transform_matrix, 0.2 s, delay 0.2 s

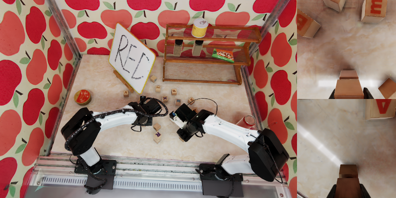R 173 -130 63, 11 12 -99, 71 -70 0, 29. L 242 85 60, 34 1 -94, 0 -100 -1, 30. Camera -149 27 955, 50 3 -86, 5 -100 -1
right matrix: 0.690 0.715 0.114 0.173 0.705 -0.699 0.119 -0.130 0.165 -0.002 -0.986 0.063; gripper: 0.029
left matrix: 0.940 0.001 0.340 0.242 -0.001 -1.000 0.005 0.085 0.340 -0.006 -0.940 0.060; gripper: 0.030

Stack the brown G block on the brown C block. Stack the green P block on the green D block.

right matrix: 0.689 0.715 0.119 0.173 0.704 -0.699 0.128 -0.129 0.175 -0.004 -0.985 0.053; gripper: 0.019
left matrix: 0.940 -0.001 0.341 0.243 0.000 -1.000 -0.004 0.082 0.341 0.004 -0.940 0.050; gripper: 0.020
